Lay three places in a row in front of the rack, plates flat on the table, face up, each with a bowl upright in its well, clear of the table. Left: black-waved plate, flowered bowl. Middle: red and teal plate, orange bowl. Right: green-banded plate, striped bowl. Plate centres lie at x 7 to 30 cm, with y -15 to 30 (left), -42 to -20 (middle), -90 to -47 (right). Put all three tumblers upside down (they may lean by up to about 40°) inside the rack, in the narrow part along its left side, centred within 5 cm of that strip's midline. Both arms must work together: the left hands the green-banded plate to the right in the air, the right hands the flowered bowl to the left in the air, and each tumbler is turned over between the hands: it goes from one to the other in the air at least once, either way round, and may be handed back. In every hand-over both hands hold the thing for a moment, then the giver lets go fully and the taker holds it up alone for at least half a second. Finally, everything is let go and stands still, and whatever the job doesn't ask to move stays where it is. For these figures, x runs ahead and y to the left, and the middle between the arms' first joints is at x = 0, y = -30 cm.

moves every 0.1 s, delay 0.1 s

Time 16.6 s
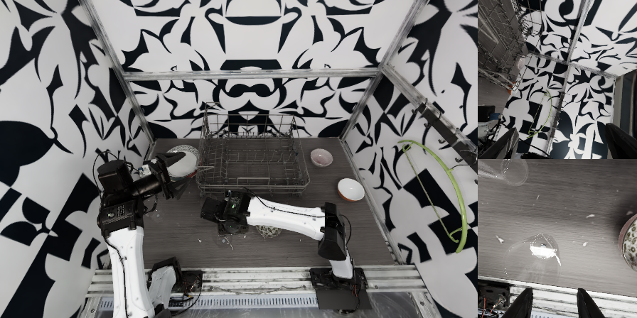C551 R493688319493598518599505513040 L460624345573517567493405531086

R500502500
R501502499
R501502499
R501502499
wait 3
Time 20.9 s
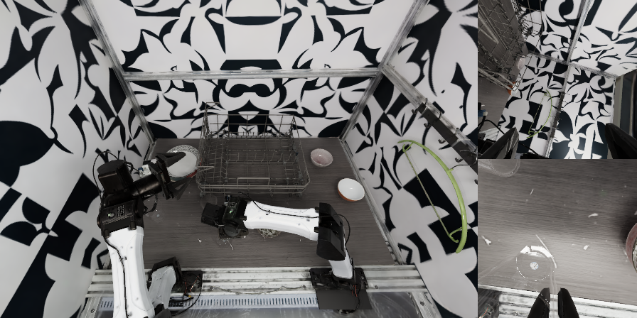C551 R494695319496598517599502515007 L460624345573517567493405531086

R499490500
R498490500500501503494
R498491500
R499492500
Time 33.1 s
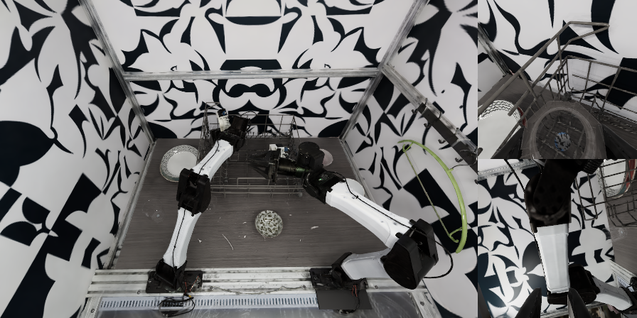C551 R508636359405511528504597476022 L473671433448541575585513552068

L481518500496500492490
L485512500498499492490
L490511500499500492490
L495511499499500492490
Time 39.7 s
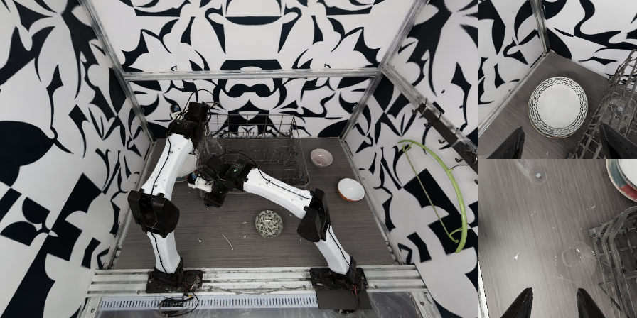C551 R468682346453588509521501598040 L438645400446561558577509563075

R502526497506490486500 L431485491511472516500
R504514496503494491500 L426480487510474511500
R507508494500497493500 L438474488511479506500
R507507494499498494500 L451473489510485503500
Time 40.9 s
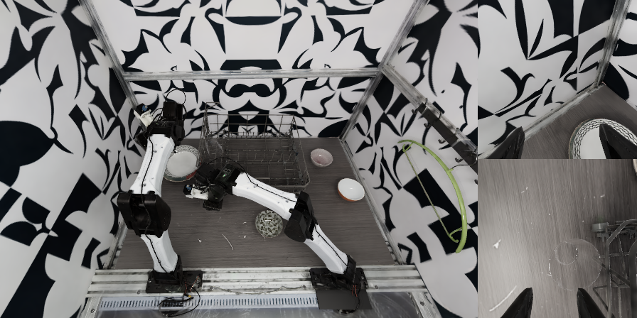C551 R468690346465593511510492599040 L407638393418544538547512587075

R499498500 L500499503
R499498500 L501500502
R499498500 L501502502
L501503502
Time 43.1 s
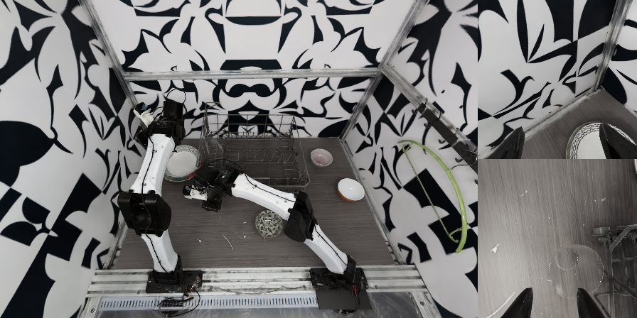C551 R466694347463592511510492599040 L407637394418542539547510588075

R493533500501501500500
R496531500500501499500
R498523500
R498515500
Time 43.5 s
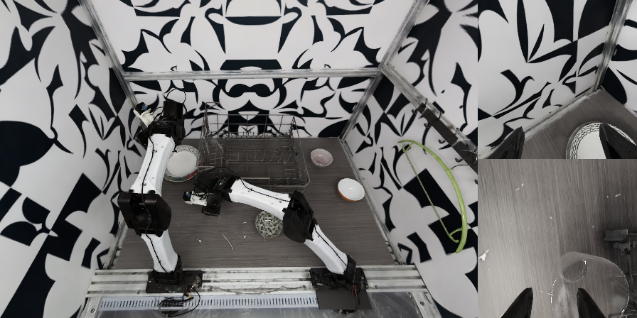C551 R465703346463592511510492599040 L407637394418542539547510588075

R498511500500501499490
R499511499500501498490
R500512499500501497482
R501513499499501497488
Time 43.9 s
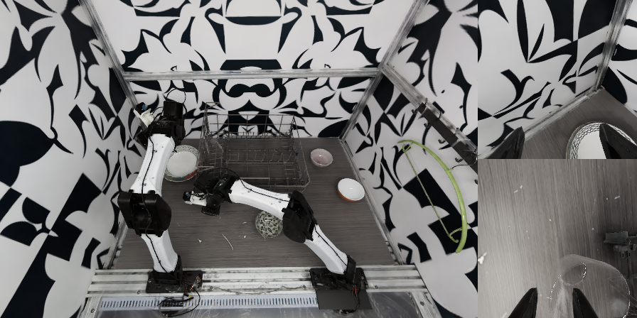C551 R464703346462592511510492599028 L407637394418542538547511588075

R501512499500501497485
R501509501500501498491
R501504501500500499493
hold
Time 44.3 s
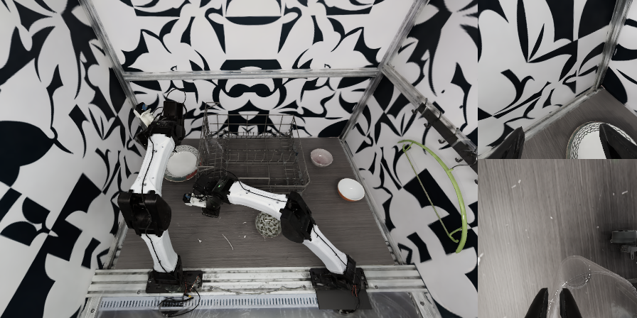C551 R464706346464593511510492599009 L407637394418542538547511588075

R501501501500500500492
R500502501500500500493
R499501501500500500494
R498501502500501501494
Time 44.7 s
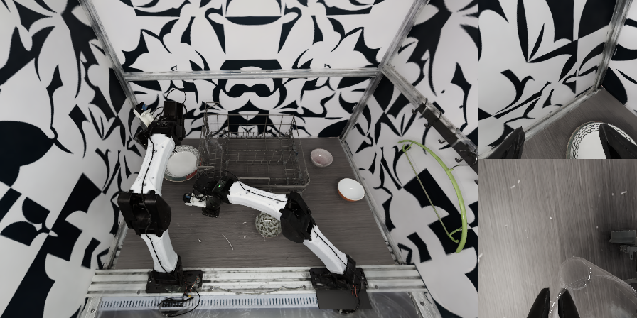C551 R464706346464593511510492599007 L407637394418542538547511588075

R499501495
R500500488500501500494
R507501480498500497494
R512501472496499494494
R512488473495498494494
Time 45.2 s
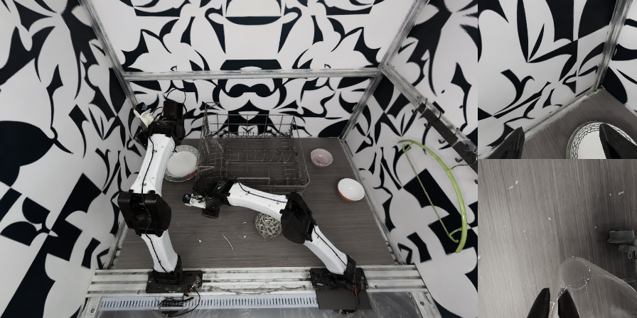C551 R464706346465592514512489599007 L407637394418542538547511588075

R512475476494498495494
R506463484496499499494
R497452495499500504494
R496461500500500505494
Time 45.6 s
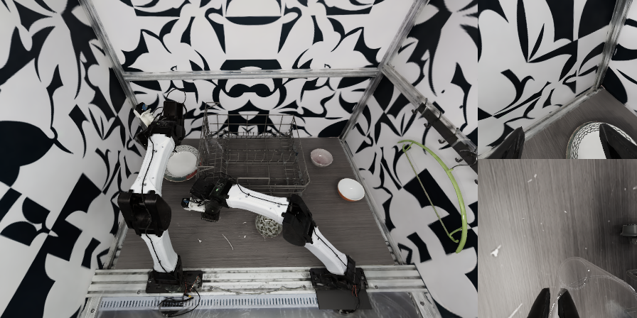C551 R465701340468594511510491599007 L407637394418542538547511588075

R499476498
R505494496
R505498495497500498494
R503497496
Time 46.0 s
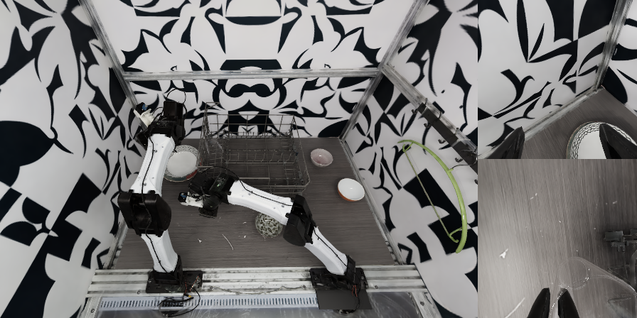C551 R464694341465593513510490599007 L407637394418542538547511588075

R501496497
R500495498
R499495499
R499497500
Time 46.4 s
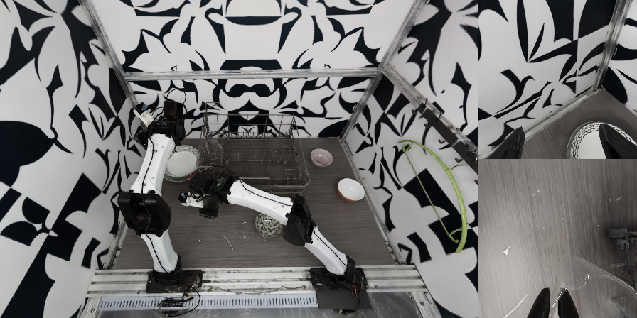C551 R464694340466593511510492599007 L407637394418542538547511588075

hold
hold
hold
R493494500501506508494 L517507490501504486500
R485489499501513516494 L534515479502507472500
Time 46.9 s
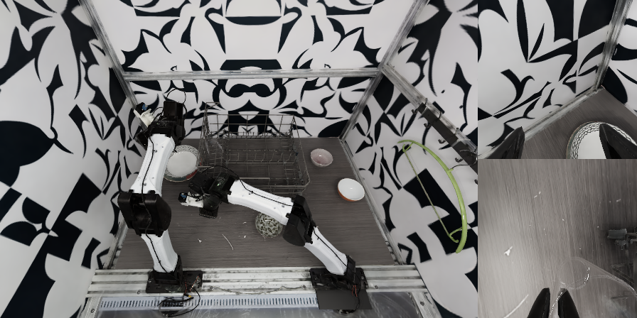C551 R464694340465593511511492599007 L407638394418543539547510588075

R486485493500517521494 L548509466505510463500
R483468489502518526494 L555497458508510459500
R482456486503520530494 L557490453509509458500
R481452486503522532494 L557493452506508458500
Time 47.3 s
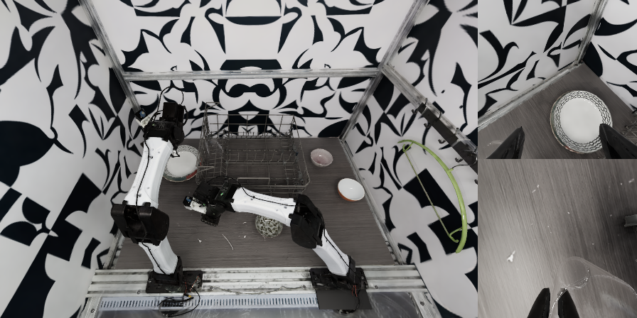C551 R466700335460591512525498597007 L420638385440563549555489583075

R484455486501525533494 L559497454503508458507
R487458486499527534494 L560499455501508457507
R492458485497528536494 L562495458500508457508
R494454484495528538494 L563490460501508457500
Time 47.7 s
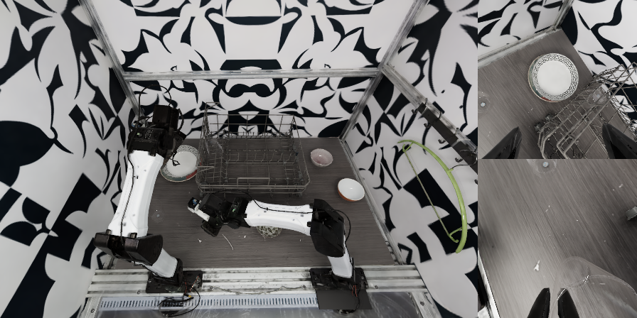C551 R466695327445581520544509589007 L436634371473577558552461576082

R496446486492527541494 L565486465501508456500
R496440490490525543494 L566483468502508456500
R499434497486520544494 L564486469501508459500
R501430502484516544494 L561489470500509461500
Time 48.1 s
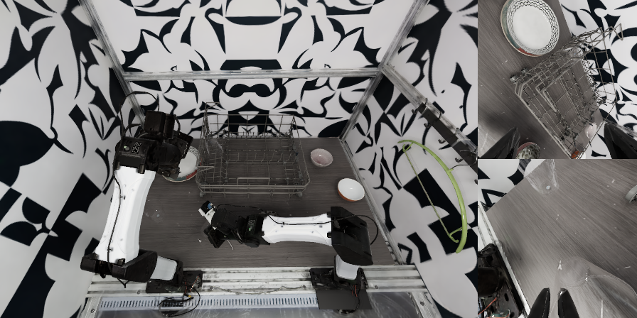C551 R469690319430566526558532575007 L454630360510579561538440571084

R505422514481510544494 L551492476500508469500
R508416524479505544494 L540494481500507476500
R512406545479503545494 L527493491501504484500
R515400555481501546494 L516493499502502490500
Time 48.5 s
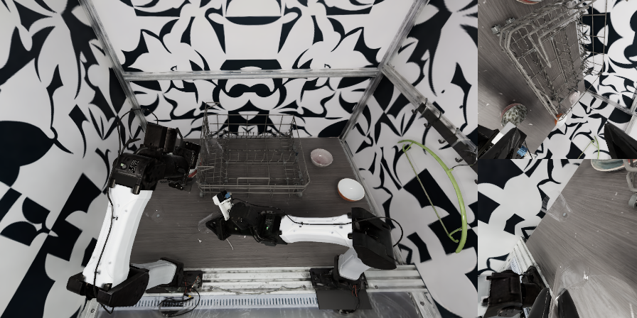C551 R472676324414545524550565557007 L467630350535574557525434570084

R519399556482500547494 L509492505503501494500
R522400553484498547495 L506493505503501496500
R525402546486498548495 L505494505503501497500
R527405542488499549495 L505494504503501497500
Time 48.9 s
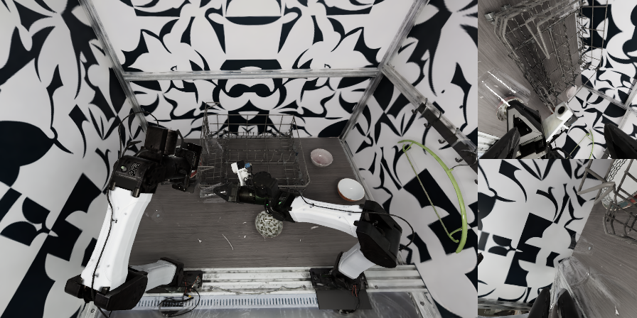C551 R479655346404515525524590536007 L469630349539572557522433570084

R525424534488501545495 L504495504502501498500
R525442529488502541495 L503497502
R520462518490502532495 L502495505503500499500
R517478511492502524495 L501492508504499499500
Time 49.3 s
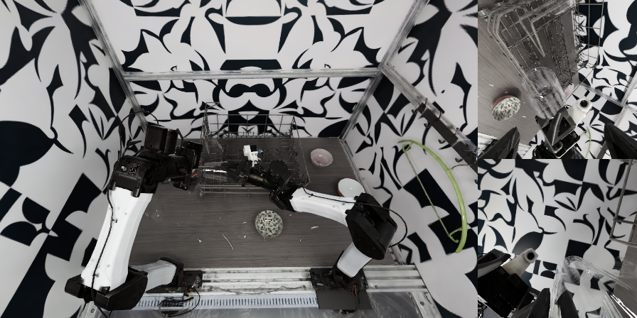C551 R484640359406484529489598519006 L470629350540571558521431569084

R514485504496502516495 L505500512504499499500
R512487503499502511495 L508508515
R511486503502503508495 L511517518
R510487503503504507495 L511519520
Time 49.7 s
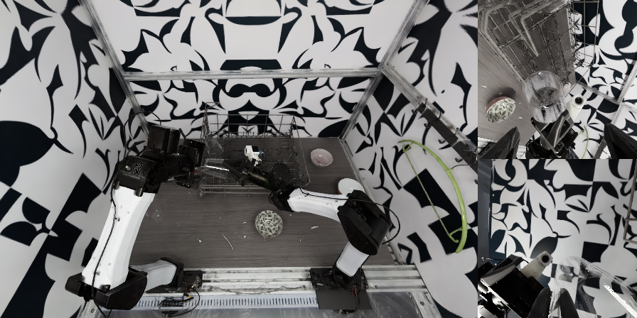C551 R485638360408475529477597511006 L473630353542568559521429567084

R509490503504504505495 L510518521
R509491503504504505495 L510518522
R507493503503503504495 L509521520500498501500
R506494502502503503495 L508523518498499502500
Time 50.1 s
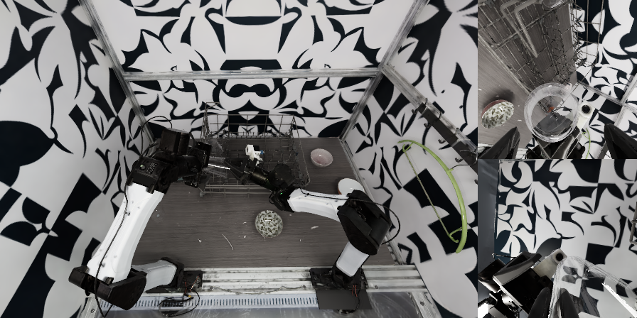C551 R487636360409472530474596512006 L477636357543568559521429567084

R503496501 L504517513498498502500
L501510509
L499504506
L498504505
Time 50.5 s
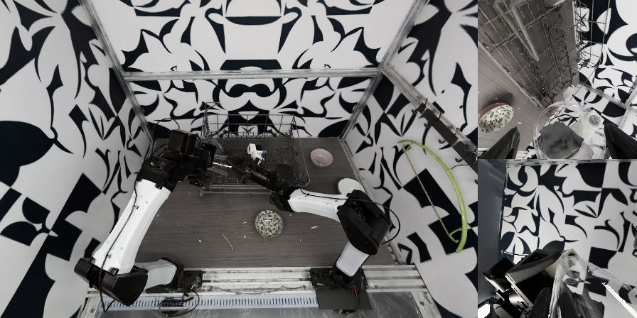C551 R488635361410469532472595514006 L479640360543569558521430568084

L498504504499499502495
L498505504499499502495
L498505503499499502487
L498503502500499502489
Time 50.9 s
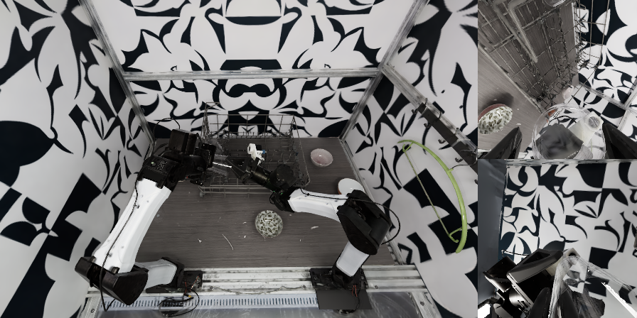C551 R488635361411469532472595514006 L479641361543569558521430568078

L499502501500499501474
L500502501500500501479
L501502500500500501460
L501502500499501501460
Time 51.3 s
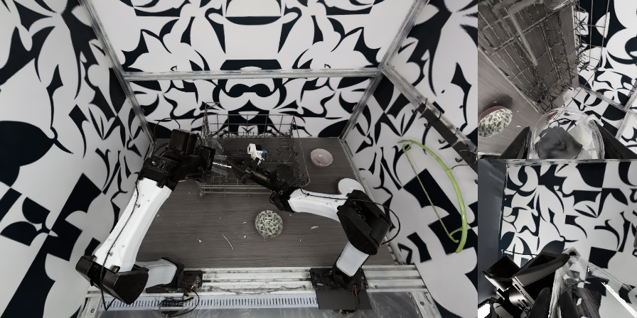C551 R488635361410469532472595514006 L478641361541569559521430568060

L500502500499501501460
L500502500499501500460
L500502499
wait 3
R501496499501500501517
R502494499502500501517
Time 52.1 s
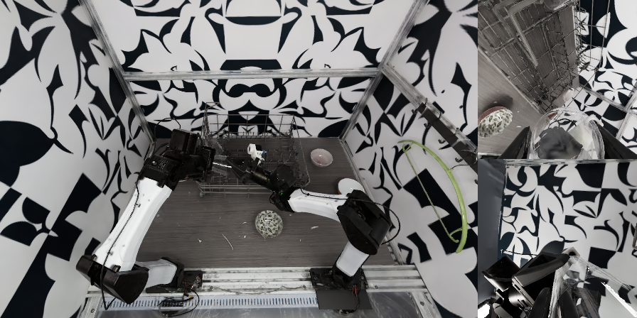C551 R488635361410470532473595514008 L478641361541570559521430568060

R503490499503500502513
R503486498504500503500
R503484494505498504500 L501496499
R504481491506497505500 L501496500
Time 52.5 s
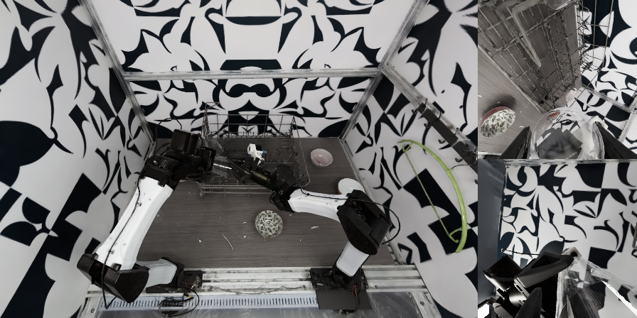C551 R488635361410469532473595514022 L478643361541571557522431569060

R516490491504496504500 L500496500
R529500493503496502500 L500496500
R541519499497497495500 L495497503503498504490
R545535506492498489500 L489497506505496507490
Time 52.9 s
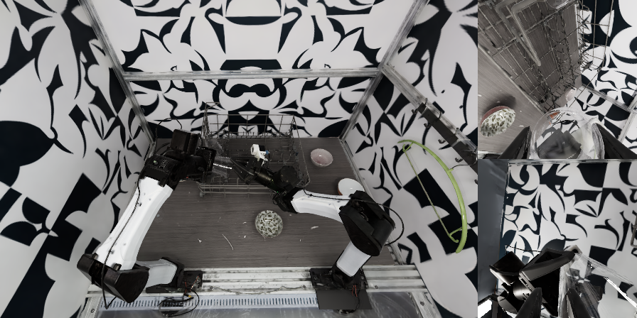C551 R493636361410469531473595515022 L479642361541571557522431569060

R535525502490497485500 L487497524509495517490
R524512498489495483500 L487497541512495525490
R518505497489493482540 L490497560514496533490
R517508501488493480540 L492497572515496538490
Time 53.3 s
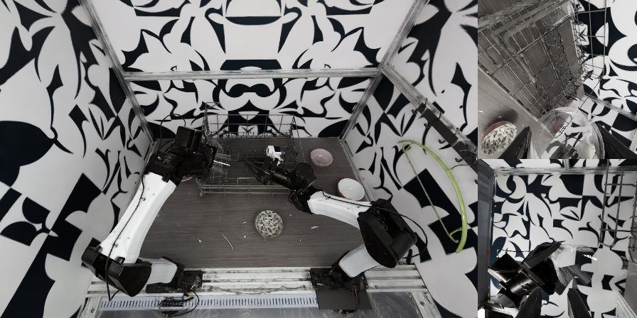C551 R506641363408483534485598508031 L476643368529573562531432566060

R519504510490496483540 L490499574514496542490
R519500512491497486526 L489500572514495543490
R512501506494497491517 L485509562509495545490
R505501500496497494500 L482516554505494546490
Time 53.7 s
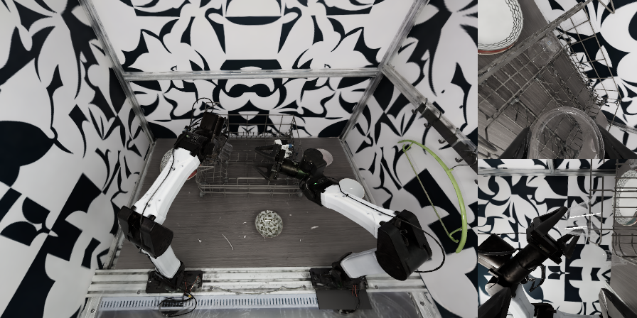C551 R513639367406498534498600502085 L477647390500573568554443561060

R500504496497496496500 L481519542502494547490
R499501496498497498500 L480520533499494547490
R499496497 L484519524497495545490
R500494498 L487516520497495543490
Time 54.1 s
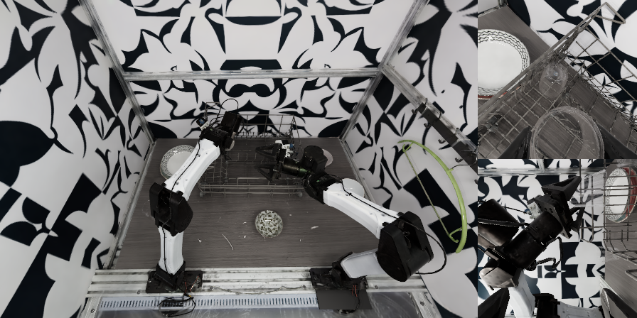C551 R514641366406503533503600497086 L474657404469568567571470563060

R500493499 L492515515497496535490
R500495499 L495514511497497529490
R500497500 L495505505499497519490
L494497502500498513490
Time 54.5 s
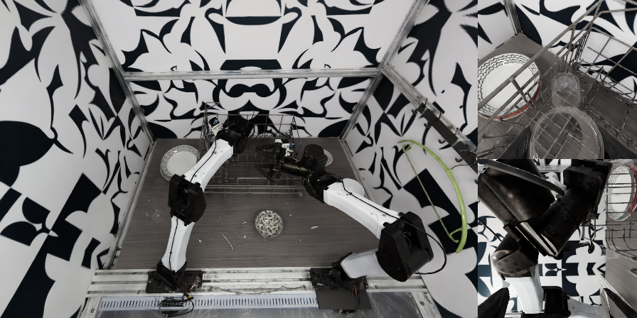C551 R513640366405503531502600498086 L475666409450559563576495564060

L494492499501498509490
L495491499502498507490
L495493499502498506490
L496494499501498506490
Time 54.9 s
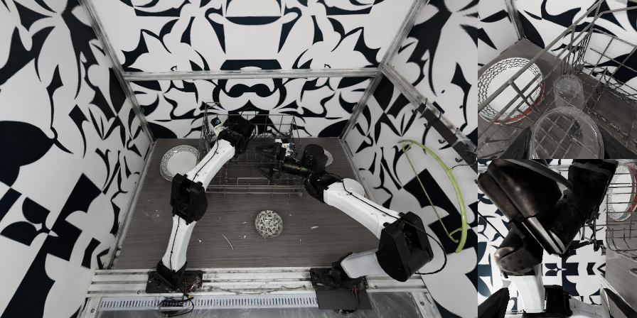C551 R513639366405503531502600498086 L474666410447557563576499565060

L497495499501498505490
L499497500501499503490
hold
L499504500
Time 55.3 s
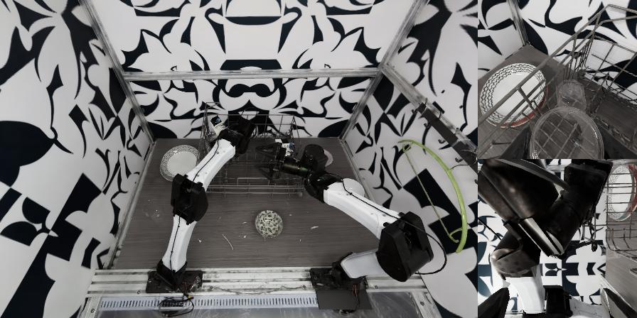C551 R513639366405503531502600498086 L473663410444553564575501566060

L500505500
L500505500
L500505500
L500505500
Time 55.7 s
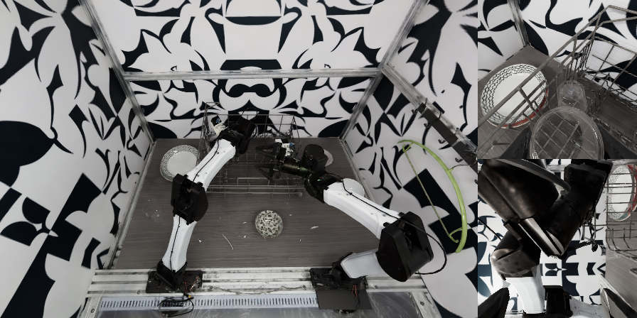C551 R513639366405503531502600498086 L473663410444553563575501566060

L500503500
hold
hold
hold
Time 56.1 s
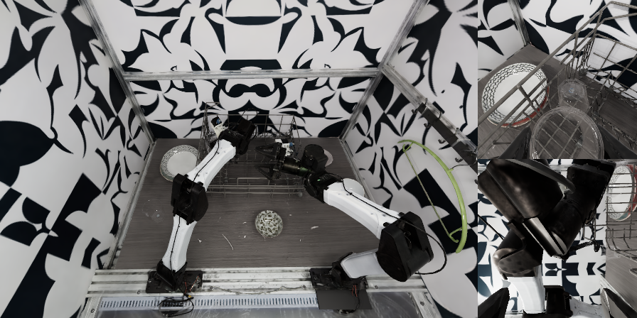C551 R513639366405503531502600498086 L473664409443553563575502566060

L498509508503501499490
L496518514506501498490
L490527513505501499490
L486519512507500498490
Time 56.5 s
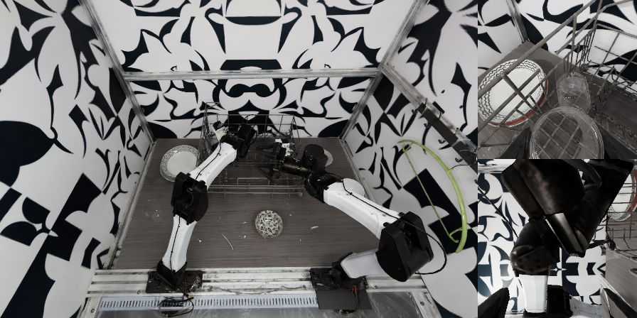C551 R513639366405503531502600498086 L473673410443553562576506565060

L482510509507499497490
L482503507508499496490
L487497504508500495490
L492495504508500495490
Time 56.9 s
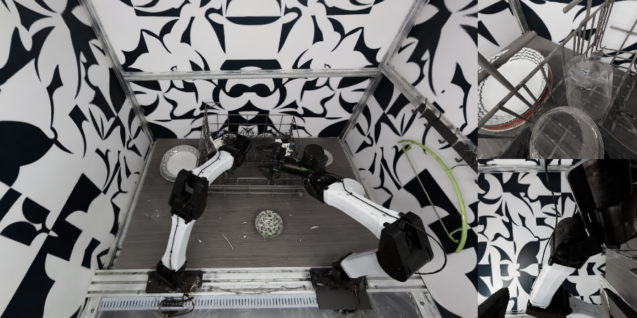C551 R513639366405503531502600498086 L468688411441553561575510565060

L498494505508500494490
L500495505507500494490
L499499503505500495490
L499504501503500496490
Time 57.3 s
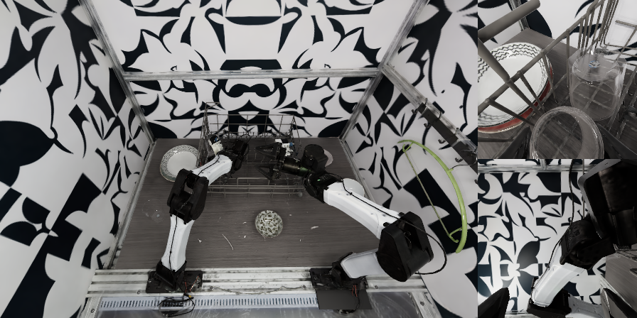C551 R513639366405503531502600498086 L466692411441552562575508565060

L499500501503500496490
L499497501502500496490
L499497500500501496490
L499497499500501496490
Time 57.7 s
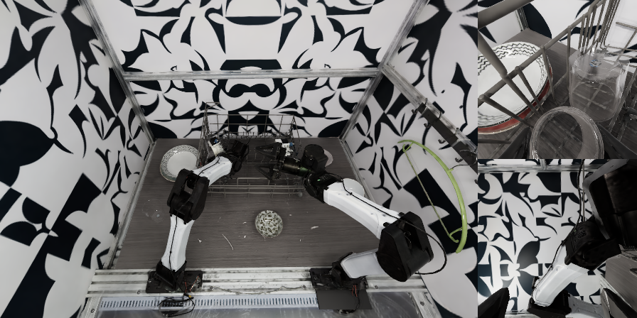C551 R513639366405503531502600498086 L466693411441550563575506566060

L499497499500501497490
L499497499500501496490
L499497499499501497490
L500497499
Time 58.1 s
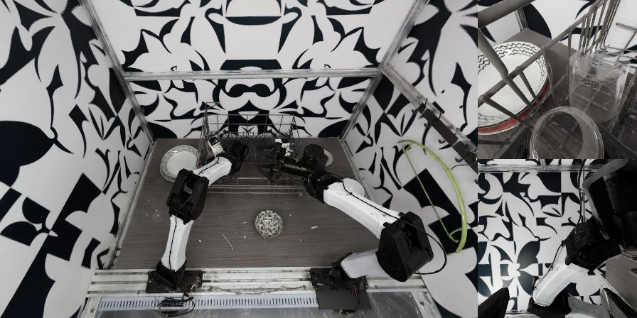C551 R513639366405503531502600498086 L466693411442551563575504566060

L501497499
L501497498
L501497498
L500497499
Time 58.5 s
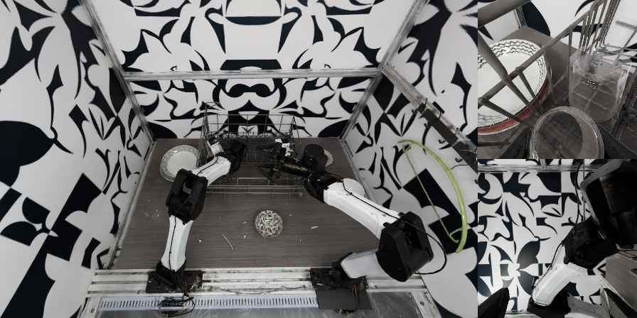C551 R513639366405503531502600498086 L466693411443553563576504565060

L499497500
L499497500
L499497500
L499497500
L499497501
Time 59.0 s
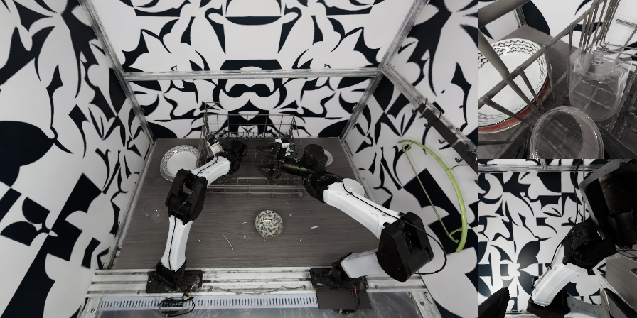C551 R513639366405503531502600498086 L466693411443553563576504565060

L499497501
L500497501
L500497501
L500497501
L499497501
L499497501
L499497501
L500497501
R512501486499499499500 L500497501501500500514
R523502473 L500498500
R530504465 L500498500501500500506
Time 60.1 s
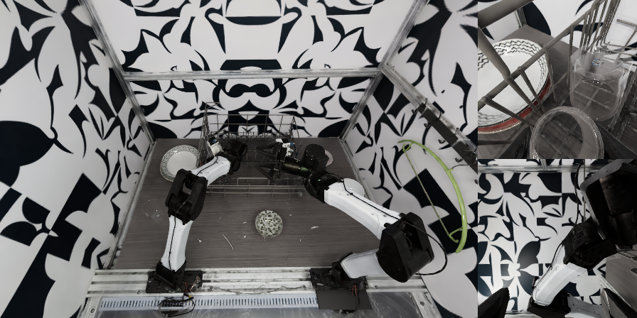C551 R515638365405502532502600499086 L466693411443553563576504565066

R530507464499499499500 L501499500501500500494
R517513477497499498500 L499502497499499500500
R507519489495498497500 L497505494498498500500
R500520497494498497500 L502497487498498501500
